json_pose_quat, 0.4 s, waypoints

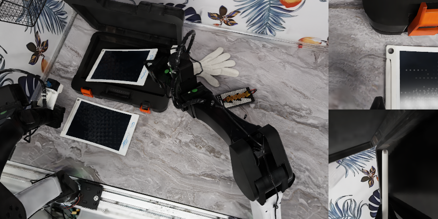R 459 156 121, 48 80 -36, -10 -35 -93, 5. L 248 419 47, 50 -5 -87, -7 -100 1, 0. Camera 93 9 752, 32 8 -94, 23 -97 0
{"right": {"position": [0.459, 0.156, 0.121], "rotation": [0.538, -0.804, 0.182, -0.174], "gripper": 0.005}, "left": {"position": [0.248, 0.419, 0.047], "rotation": [0.015, 0.966, -0.032, 0.258], "gripper": 0.000}}

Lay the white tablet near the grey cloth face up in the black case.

{"right": {"position": [0.474, 0.156, 0.131], "rotation": [0.538, -0.795, 0.180, -0.216], "gripper": 0.000}, "left": {"position": [0.247, 0.419, 0.046], "rotation": [0.016, 0.966, -0.031, 0.255]}}
